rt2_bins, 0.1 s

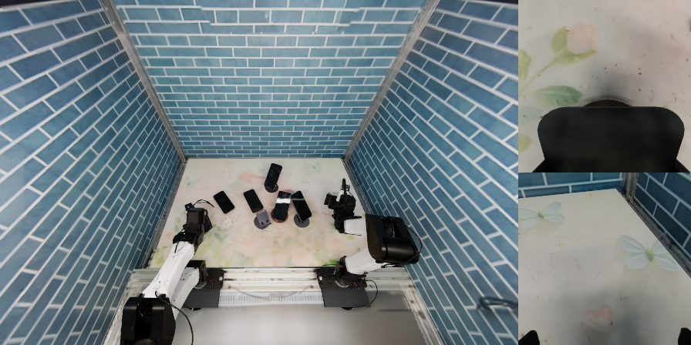R 372 -387 82, 86 -31 -42, -31 -95 6, 93. L 232 349 69, 59 28 -76, 45 -89 2, 68. Camera -115 51 871, 64 -1 -77, -1 -100 0

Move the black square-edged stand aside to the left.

0 128 128 128 128 128 128 0 128 128 128 129 128 128 108
